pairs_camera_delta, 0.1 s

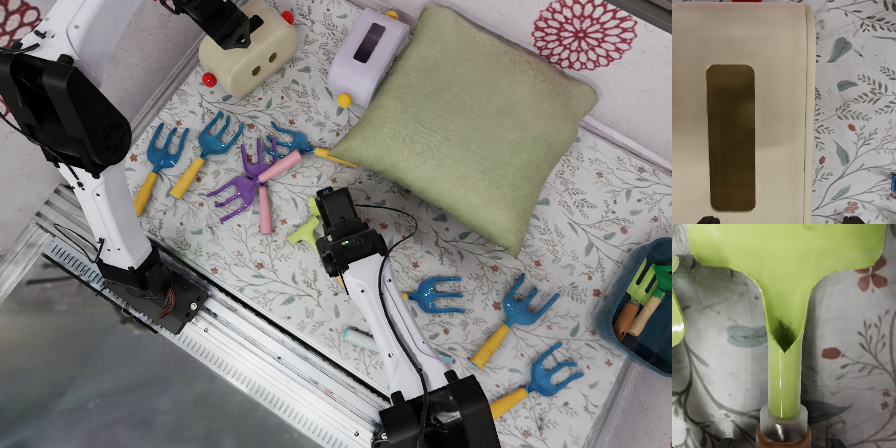R 14 45 744, -7 1 100, 93 -36 7, 40. L -193 -362 684, 24 -2 97, 69 71 -15, 55. Camera 756, 0 -20 -98

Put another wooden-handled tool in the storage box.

R: position x=-1 y=-2 z=+11 rotation rx=+0.0 ry=-0.1 rz=+0.0 grip=-40 | L: position x=+0 y=+0 z=+0 grip=+1
